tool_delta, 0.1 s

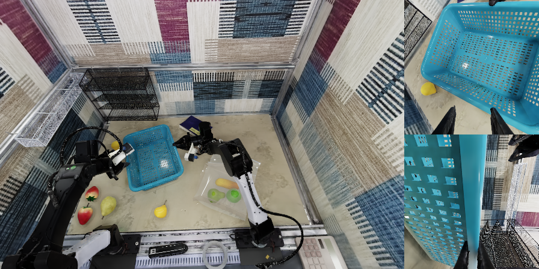R -160 780 543, -98 5 -19, -5 -100 -1, 10. L -361 677 389, 24 76 60, 63 35 -69, 41. Camera 883, -2 79 62, 100 2 0

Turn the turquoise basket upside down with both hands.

R501498488500507501493 L486492507509514521499
